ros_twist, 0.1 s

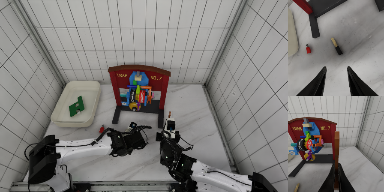R 250 -179 247, 99 -12 -1, -12 -99 -1, 6. L 220 39 95, 54 6 -84, -33 -90 -29, 50. Camera -120 -62 880, 64 0 -76, 0 -100 0

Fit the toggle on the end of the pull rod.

right_twist: {linear: {x: 0.000, y: 0.000, z: 0.000}, angular: {x: 0.00, y: 0.00, z: 0.00}}
right_gripper: {position: 0.000}
left_twist: {linear: {x: -0.004, y: -0.016, z: -0.051}, angular: {x: -0.24, y: -0.46, z: 0.39}}
left_gripper: {position: 0.051}
